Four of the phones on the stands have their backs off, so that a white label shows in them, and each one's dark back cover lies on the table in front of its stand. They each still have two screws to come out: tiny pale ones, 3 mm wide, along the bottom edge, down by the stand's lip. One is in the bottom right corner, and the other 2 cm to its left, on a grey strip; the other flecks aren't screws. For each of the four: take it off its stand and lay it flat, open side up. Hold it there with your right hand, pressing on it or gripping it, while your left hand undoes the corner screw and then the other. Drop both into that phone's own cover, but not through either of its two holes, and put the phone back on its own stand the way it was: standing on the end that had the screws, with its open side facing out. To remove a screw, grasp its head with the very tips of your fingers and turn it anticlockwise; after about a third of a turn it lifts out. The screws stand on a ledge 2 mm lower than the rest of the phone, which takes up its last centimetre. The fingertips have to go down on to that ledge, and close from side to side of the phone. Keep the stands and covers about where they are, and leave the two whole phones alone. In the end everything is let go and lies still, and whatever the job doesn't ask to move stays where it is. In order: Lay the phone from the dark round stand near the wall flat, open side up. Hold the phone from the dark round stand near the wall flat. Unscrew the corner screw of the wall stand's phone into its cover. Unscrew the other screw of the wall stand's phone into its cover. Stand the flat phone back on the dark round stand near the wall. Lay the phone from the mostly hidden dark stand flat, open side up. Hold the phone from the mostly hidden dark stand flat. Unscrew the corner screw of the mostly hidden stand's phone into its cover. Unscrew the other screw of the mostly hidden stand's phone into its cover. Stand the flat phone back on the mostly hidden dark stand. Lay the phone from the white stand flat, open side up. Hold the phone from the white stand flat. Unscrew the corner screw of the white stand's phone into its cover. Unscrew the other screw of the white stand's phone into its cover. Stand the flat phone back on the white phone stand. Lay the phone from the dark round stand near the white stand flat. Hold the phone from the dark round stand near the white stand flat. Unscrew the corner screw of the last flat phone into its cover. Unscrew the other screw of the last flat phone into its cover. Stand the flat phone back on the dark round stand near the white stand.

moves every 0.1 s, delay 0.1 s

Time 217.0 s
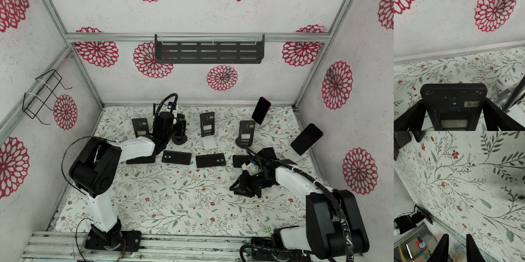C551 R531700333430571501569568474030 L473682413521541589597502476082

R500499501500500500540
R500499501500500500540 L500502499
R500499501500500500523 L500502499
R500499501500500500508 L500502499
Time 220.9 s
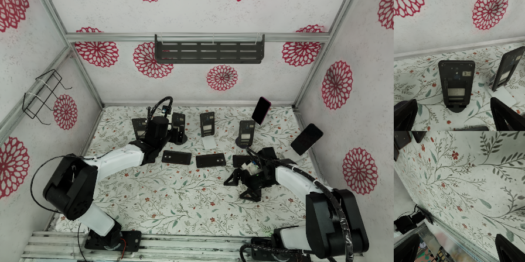C551 R531700333430571501569568474092 L469674398520544588597503477093

hold
hold
hold
hold
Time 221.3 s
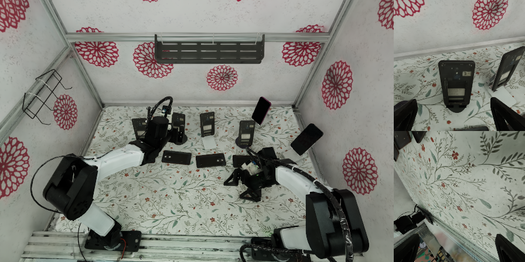C551 R531700333430571501569568474092 L469674398520544588597503477093

done
